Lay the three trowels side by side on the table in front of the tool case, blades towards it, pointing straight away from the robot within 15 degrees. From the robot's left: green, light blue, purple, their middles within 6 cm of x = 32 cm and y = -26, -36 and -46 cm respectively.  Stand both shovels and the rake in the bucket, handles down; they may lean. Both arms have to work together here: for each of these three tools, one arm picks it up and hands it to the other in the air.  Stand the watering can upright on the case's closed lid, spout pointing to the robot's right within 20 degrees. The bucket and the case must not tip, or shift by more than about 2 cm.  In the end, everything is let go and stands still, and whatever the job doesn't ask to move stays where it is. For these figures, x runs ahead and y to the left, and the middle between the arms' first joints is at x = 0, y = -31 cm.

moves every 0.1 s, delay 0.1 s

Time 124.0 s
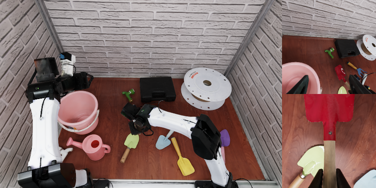C551 R503700349483595526591505541020 L447631373543557570589459479067

R477436541530463529490 L534502475481521481500
R470433541532461531490 L523502478488513487500
R467428540534460533490 L516500483493509492500
R468424537534460534490 L510498489497505495500
R468420534535460534490 L507496493499504496500
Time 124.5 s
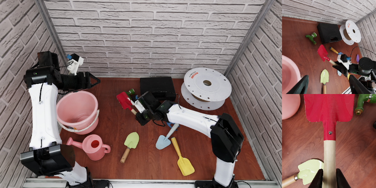C551 R502691362451580534568511573020 L454632368560560553579444474067

R471425525530467529490 L505496496500503497500
R474432515526473525490 L505496496500503497500
R479446505519481518490 L503497498
R482455500514487514490 L502498499
R486462500511492511490
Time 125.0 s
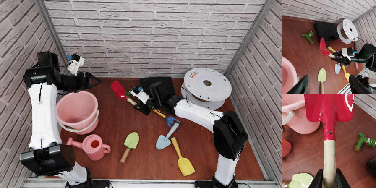C551 R497678371424558530540506592020 L456631367563558551576441472067

R489466502509495509490
R491467503508496509490
R491468503508497508490
R492470503507498508490
R494474502506499506490
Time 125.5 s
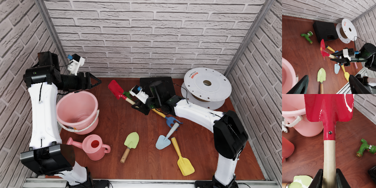C551 R495675371421553529536504593020 L456631366564558550576441472067

R497480501504499504490
R500485500503500503490
R500490499
R501496499
R501502499
